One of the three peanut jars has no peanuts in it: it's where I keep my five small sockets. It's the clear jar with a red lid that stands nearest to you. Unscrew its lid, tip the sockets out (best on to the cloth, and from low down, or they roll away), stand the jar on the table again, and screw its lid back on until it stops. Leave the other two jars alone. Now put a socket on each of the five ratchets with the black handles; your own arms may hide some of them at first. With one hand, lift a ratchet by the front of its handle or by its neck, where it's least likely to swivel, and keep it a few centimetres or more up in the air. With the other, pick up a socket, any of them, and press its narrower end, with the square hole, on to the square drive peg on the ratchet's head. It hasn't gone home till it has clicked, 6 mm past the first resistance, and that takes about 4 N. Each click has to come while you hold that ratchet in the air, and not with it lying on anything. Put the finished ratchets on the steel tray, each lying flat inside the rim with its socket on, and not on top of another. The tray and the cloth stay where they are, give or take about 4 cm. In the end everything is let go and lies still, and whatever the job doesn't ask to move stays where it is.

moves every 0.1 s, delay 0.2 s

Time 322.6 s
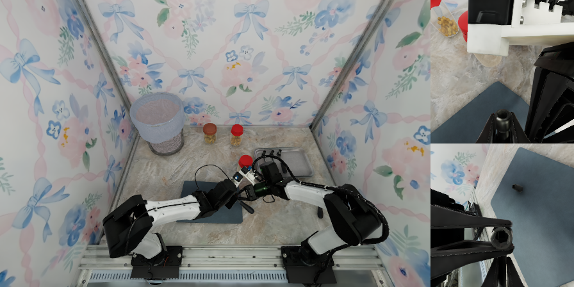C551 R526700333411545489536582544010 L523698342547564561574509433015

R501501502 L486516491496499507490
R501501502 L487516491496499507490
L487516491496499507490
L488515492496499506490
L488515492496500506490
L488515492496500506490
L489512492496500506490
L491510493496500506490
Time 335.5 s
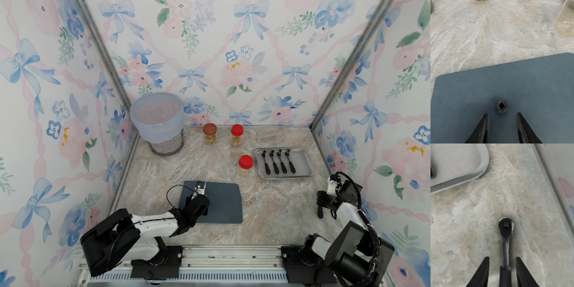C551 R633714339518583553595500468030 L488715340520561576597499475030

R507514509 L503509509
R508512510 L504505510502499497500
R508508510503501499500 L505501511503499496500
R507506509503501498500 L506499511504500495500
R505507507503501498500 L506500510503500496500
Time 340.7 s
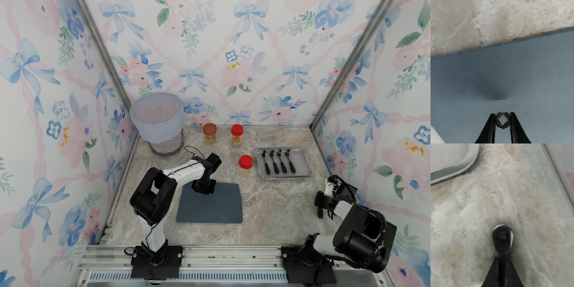C551 R635723342518583553594500467010 L490719345501600502597500477015

L495512493496500501490
L496510494496500501490
L495509493496500501490
L495508493496500501490
L495508493495500501514
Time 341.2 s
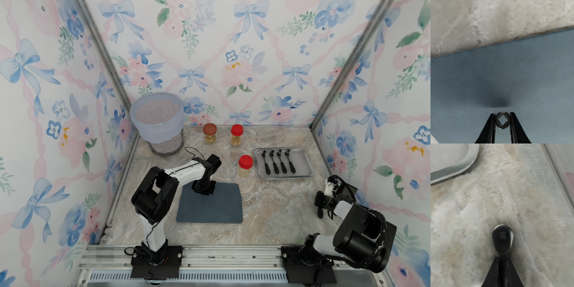C551 R635723342518583553594500467010 L490721345501600501597500476015

L495508493495500502511
L495507494496500502509
L496504494497500501500
L497501496
L498500497
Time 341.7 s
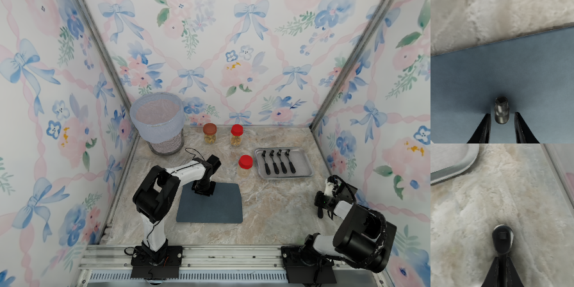C551 R635723342518583553594500467010 L489722344500600499597500476026

hold
hold
hold
hold
hold
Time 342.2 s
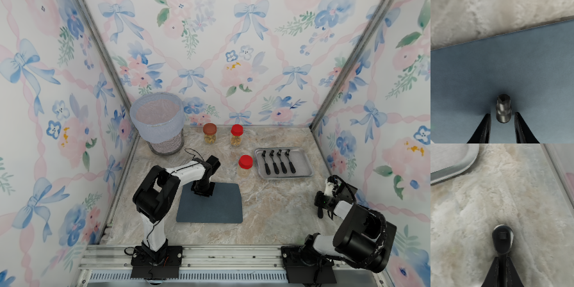C551 R635723342518583553594500467010 L489723343500600497597500476026

L501499501
L501500501502500500500
L501500503505500499500
L501501504508500498500
L504499508511500497500
L505497512514500497500
L505497513512499498500
L505497513511499498500
L504497512509499499500
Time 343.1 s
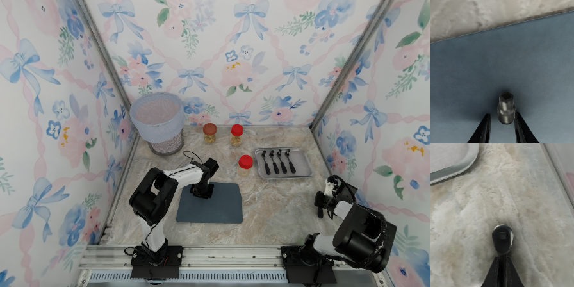C551 R635723342518583553594500467010 L488724342502600501597499476026

L504497512508499499500
L504497512508499500500
L504497511507499500500
L504497509506499499500
L503497506504499499500
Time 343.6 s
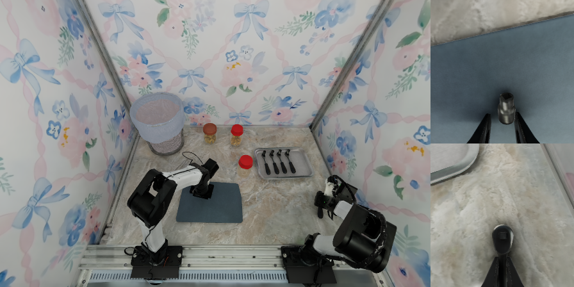C551 R635723342518583553594500467010 L488724343502600506597500476026

L502497502
L501498500
L501498498
L500498498
L500498497
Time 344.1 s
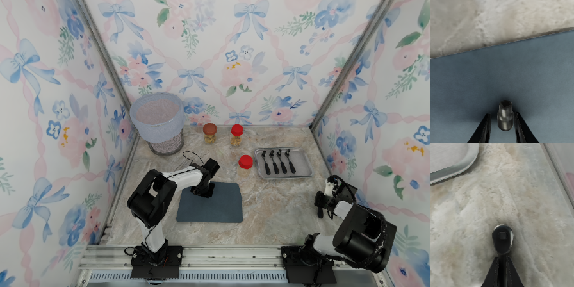C551 R635723342518583553594500467010 L489724345502599511597500477026

L499499497
L500500498
hold
hold
L500500499499500500474
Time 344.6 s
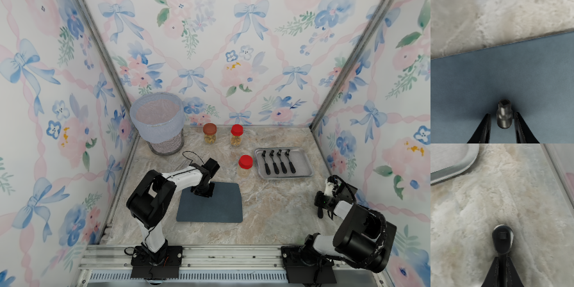C551 R635723342518583553594500467010 L489723346503599512597500477026

L500500499499500500474
L500500499499500500486
L501500500499500500486
L501500500499500500486
hold
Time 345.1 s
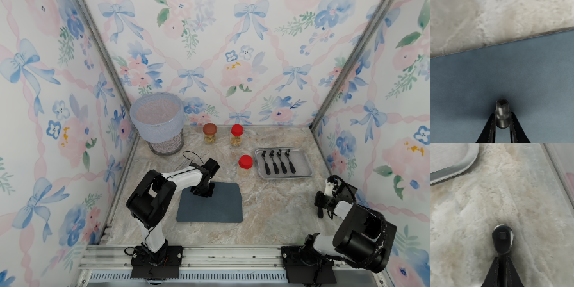C551 R635723342518583553594500467010 L489723345502599511597500477015

hold
hold
L501501502
L501501502
hold
hold
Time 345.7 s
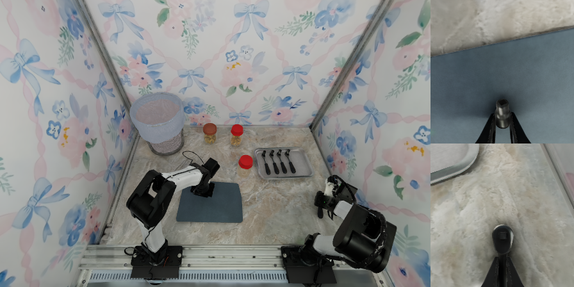C551 R635723342518583553594500467010 L489723345502599510597500477015

L500502500
L500502500
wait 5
R500495500 L500495500
R500490500 L499490500
R498478500 L500478500500500499490
R497467501501499499491 L500468498499500498490
R486459504504494494491 L502462496497500495490
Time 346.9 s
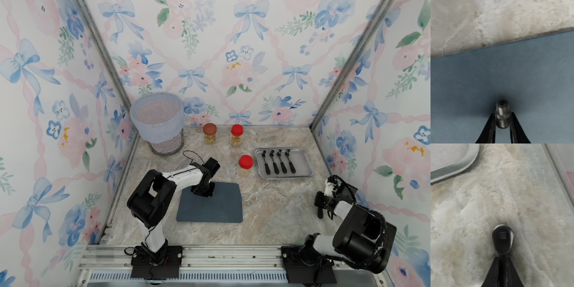C551 R635723341518583553594501467010 L489723345502599510597500477015

R473458507507490490491 L503459493495500492490
R454469506509485485491 L504463490492499489490
R444481502510483483491 L502469487489499487490
R437492497510482481491 L503471485487499486490
R439490498512483479491 L505470484486500484490
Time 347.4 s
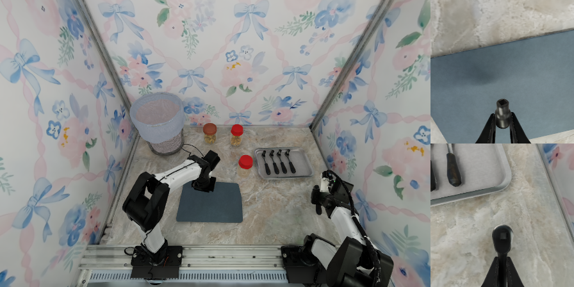C551 R623709343519576562598491481010 L492711345510599505597492478015

R441485502515484478491 L507467484487501483490
R445482504517487477491 L508467485487501483490
R450480506519490478491 L508468484488501483490
R453476509522492479491 L509468483488501483490
R451472512525492481491 L508469483487501483490
